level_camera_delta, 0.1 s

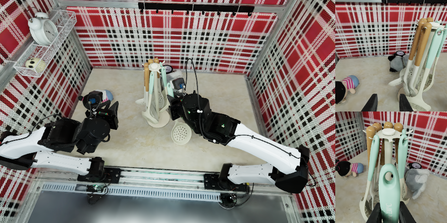R 20 521 422, -46 27 85, 87 -4 48, 19. L -201 519 383, 21 17 96, 98 0 -21, 30. Camera 885, 1 83 56, 100 -1 0

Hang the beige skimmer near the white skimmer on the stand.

R491495516502497502481 L500500500500500500501
